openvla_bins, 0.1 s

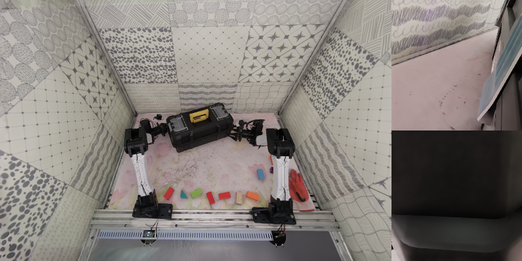R 232 5 1053, -94 -16 30, 32 -74 60, 58. L -177 -38 1093, 82 -37 44, 57 48 -67, 0. Camera 895, -2 -61 -79

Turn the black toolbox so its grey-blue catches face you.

129 129 127 128 128 128 140 127 137 122 127 126 129 0
